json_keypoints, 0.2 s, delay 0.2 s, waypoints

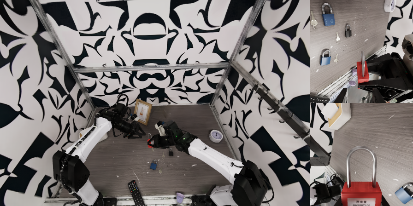R 265 6 203, 20 75 -63, 22 -66 -72, 38. L 297 63 242, -11 -75 -65, 2 -65 76, 33. Camera -62 -17 877, 70 0 -72, -2 -100 -2
{"right": {"points": [240.2, -84.2, 278.6, 258.1, 25.2, 224.2, 271.2, -13.4, 182.3]}, "left": {"points": [310.2, 153.6, 319.8, 297.8, 45.8, 262.1, 296.5, 80.5, 221.9]}}

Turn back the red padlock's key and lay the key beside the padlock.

{"right": {"points": [242.7, -97.1, 274.9, 259.1, 6.7, 216.1, 261.8, -4.7, 200.0]}, "left": {"points": [250.6, 152.9, 309.0, 255.1, 39.4, 262.0, 252.2, 70.2, 218.0]}}
